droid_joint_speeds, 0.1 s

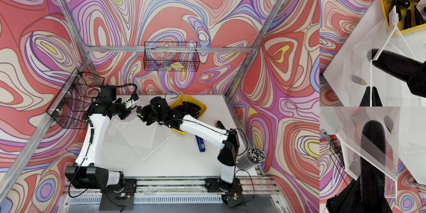R joints 57 110 106 -21 -5 114, 307 186 302, 42 80 -43, -57 -13 -81, 20. L joints -2 78 88 -61 19 51, 341 241 300, 59 -34 -73, -75 -58 -33, 1. Camera -137 73 892, 64 -1 -77, -1 -100 0

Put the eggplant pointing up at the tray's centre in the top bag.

[0.01, 0.00, -0.01, 0.06, 0.03, 0.01, 0.54, 0.00, 0.00, 0.00, -0.01, 0.00, 0.00, 0.99]
